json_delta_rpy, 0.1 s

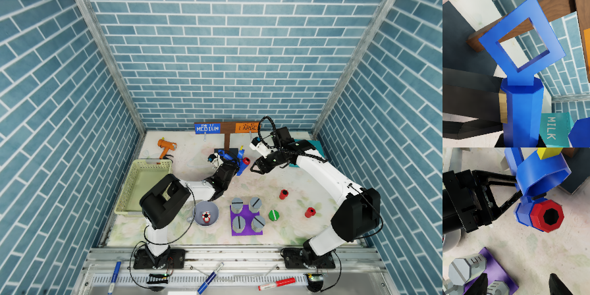R 331 -101 203, 23 54 -81, 69 -67 -25, 55. L 404 -7 133, 88 -32 -35, 16 -49 86, 23. Camera -128 61 883, 64 -1 -77, 0 -100 1

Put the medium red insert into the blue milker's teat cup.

{"right": {"position": {"x": -0.3, "y": -0.3, "z": -0.6}, "grip": 0.59}, "left": {"rotation": {"roll": 0.2, "pitch": 0.3, "yaw": 0.1}, "grip": 0.00}}
